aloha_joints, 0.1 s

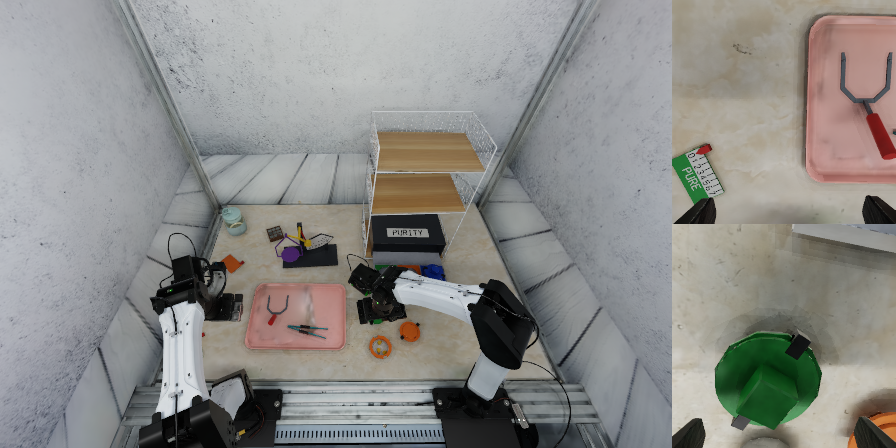R joints 50 101 68 -55 7 43, 224 -76 53, 12 -5 -99, 10 -99 6, 87. L joints 22 59 56 -69 7 20, 198 364 157, 32 -1 -95, 1 -100 1, 84. Camera -135 56 890, 66 0 -75, -1 -100 0
[0.383, 1.031, 0.972, -1.207, 0.124, 0.353, 0.90, 0.870, 1.755, 1.188, -0.960, 0.127, 0.750, 0.94]

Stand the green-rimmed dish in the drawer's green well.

[0.383, 1.031, 0.972, -1.207, 0.124, 0.353, 0.90, 0.874, 1.724, 1.193, -0.909, 0.156, 0.830, 0.95]
